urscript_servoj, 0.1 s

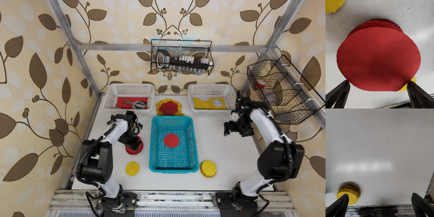R joints -6 97 85 -78 0 -1, 300 -332 151, -1 0 -100, -7 -100 0, 93. L joints -9 97 67 -65 -2 21, 274 260 74, -6 3 -100, -52 -85 1, 86. Camera -99 76 900, 62 -1 -79, -1 -100 0
servoj([-0.0992, 1.6969, 1.4889, -1.3687, 0.0033, -0.0186]) # right
rq_move(1) # right
servoj([-0.1655, 1.6854, 1.1723, -1.1344, -0.0280, 0.3709]) # left
rq_move(19) # left

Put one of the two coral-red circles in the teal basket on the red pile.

rq_move(0) # right
servoj([-0.1618, 1.6810, 1.1424, -1.0917, -0.0247, 0.3764]) # left
rq_move(27) # left
